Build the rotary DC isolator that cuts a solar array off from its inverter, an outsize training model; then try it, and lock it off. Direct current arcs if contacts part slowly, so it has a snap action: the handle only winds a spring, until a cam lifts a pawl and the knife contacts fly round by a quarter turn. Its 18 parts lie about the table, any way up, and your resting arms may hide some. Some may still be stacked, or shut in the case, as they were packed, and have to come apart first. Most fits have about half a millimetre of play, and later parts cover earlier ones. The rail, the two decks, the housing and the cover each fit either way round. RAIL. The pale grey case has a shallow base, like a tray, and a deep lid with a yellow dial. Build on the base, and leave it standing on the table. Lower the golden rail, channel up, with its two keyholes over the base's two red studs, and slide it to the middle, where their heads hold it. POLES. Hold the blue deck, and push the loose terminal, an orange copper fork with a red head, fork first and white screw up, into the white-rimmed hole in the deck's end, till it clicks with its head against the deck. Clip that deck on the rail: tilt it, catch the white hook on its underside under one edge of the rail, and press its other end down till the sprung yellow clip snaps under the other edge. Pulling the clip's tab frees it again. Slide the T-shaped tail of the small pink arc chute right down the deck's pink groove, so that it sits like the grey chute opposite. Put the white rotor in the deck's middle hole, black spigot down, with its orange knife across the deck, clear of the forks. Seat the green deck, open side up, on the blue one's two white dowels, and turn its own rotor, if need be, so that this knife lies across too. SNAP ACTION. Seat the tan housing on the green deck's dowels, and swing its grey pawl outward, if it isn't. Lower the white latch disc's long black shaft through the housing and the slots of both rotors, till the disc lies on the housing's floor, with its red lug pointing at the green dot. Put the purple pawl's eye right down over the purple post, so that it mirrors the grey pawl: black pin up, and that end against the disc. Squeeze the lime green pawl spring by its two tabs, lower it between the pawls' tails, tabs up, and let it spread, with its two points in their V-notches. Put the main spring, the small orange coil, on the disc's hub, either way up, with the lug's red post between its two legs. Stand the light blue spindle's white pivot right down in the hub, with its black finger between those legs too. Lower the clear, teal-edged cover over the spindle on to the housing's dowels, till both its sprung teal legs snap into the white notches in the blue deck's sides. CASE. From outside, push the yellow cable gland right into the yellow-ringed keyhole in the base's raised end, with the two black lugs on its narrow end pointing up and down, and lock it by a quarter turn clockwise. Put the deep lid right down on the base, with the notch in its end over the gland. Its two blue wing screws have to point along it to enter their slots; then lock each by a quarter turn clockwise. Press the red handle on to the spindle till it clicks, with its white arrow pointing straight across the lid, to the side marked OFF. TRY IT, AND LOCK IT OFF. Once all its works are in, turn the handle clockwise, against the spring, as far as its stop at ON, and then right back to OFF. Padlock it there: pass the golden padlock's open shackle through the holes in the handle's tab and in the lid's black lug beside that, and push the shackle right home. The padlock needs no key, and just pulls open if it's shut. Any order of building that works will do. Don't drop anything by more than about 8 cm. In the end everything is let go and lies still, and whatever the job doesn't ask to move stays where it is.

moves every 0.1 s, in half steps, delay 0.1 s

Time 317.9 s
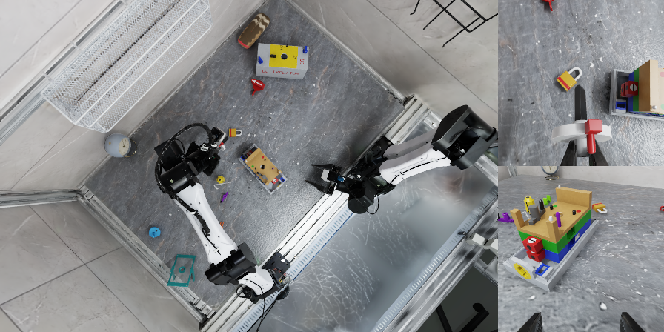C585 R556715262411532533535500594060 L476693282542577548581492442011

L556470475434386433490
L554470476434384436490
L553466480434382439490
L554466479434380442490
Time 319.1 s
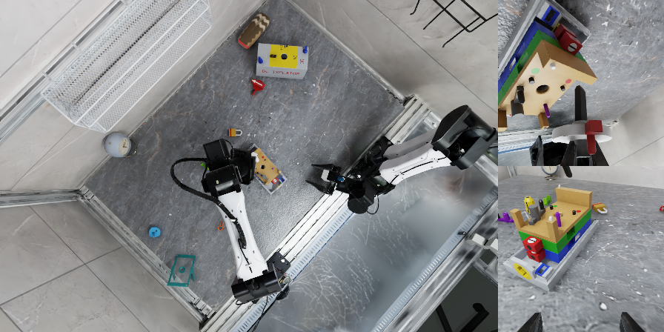C585 R556715262411532533535500594060 L506692272543585530497468595011

L534484490457408472490
L523488492469428482490
L516488496479446487490
L506490500492462494490
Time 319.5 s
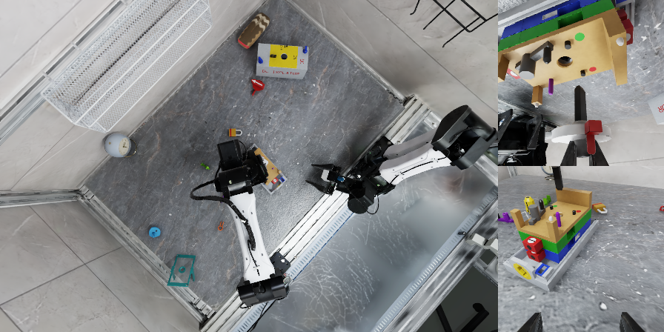C585 R556715262411532533535500594060 L513694270543586526456495590011

L501490504500474497490
L500500503503480500490
L501506504504486499490
L501512501504490502490
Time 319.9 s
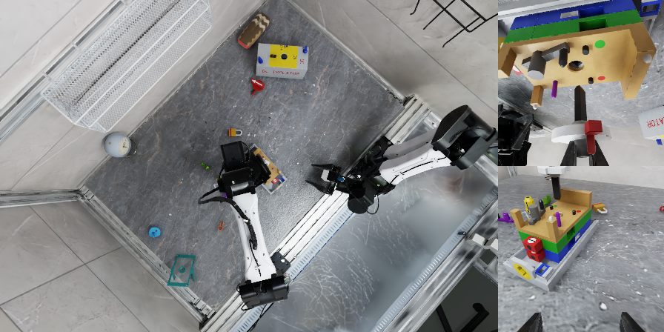C585 R556715262411532533535500594060 L514697269542587526444502583011

L501514499504494502490
L500500500507496502490
L497488503508498503490
L497478506510498505490
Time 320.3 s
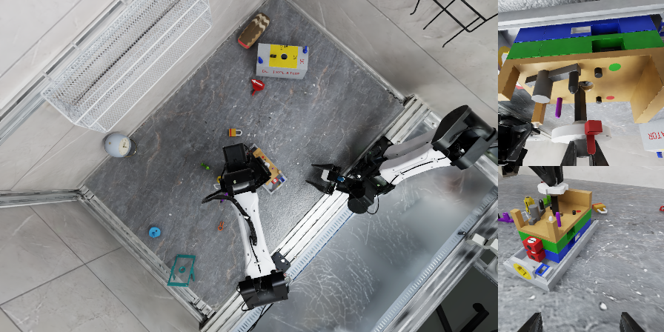C585 R556715262411532533535500594060 L514702268543587525442505581011

L497476506510498505490
L497476503508498503490
L497476503508500503490
L499478501508500503490
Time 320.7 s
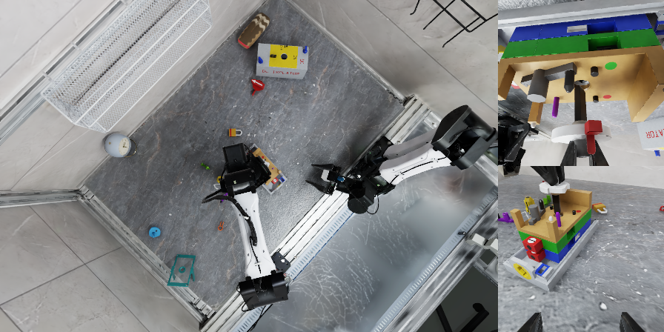C585 R556715262411532533535500594060 L514701269542587526441504581011

L499486501
hold
hold
L500506500
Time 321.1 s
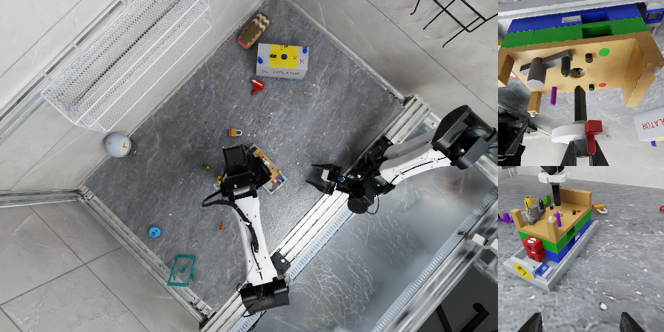C585 R556715262411532533535500594060 L514699269541586530441500581011

L500506500
L500504500
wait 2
L500506500
L501510501
L501514501
